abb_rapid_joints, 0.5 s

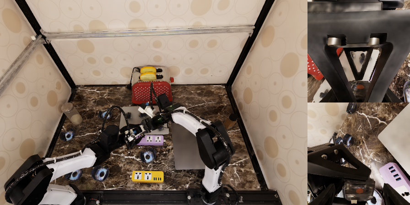R joints 28 104 75 -36 -53 0, 297 -3 152, -13 83 -54, 57 -38 -73, 76. L joints -44 82 34 25 9 31, 292 7 145, 57 -72 -39, -81 -41 -42, 57. Camera -110 -72 903, 61 0 -79, -4 -100 -3
T_ROB_R: MoveAbsJ [28.1,103.6,74.9,-36.1,-53.3,0.1], vmax, fine, tool0;
T_ROB_R: g_MoveTo 75.6;
T_ROB_L: MoveAbsJ [-44.3,82.5,34.4,25.3,8.6,31.3], vmax, fine, tool0;
T_ROB_L: g_MoveTo 56.8;

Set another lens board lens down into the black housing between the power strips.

T_ROB_R: MoveAbsJ [28.1,103.5,74.0,-35.4,-54.0,0.3], vmax, fine, tool0;
T_ROB_R: g_MoveTo 74.9;
T_ROB_L: g_MoveTo 45.6;
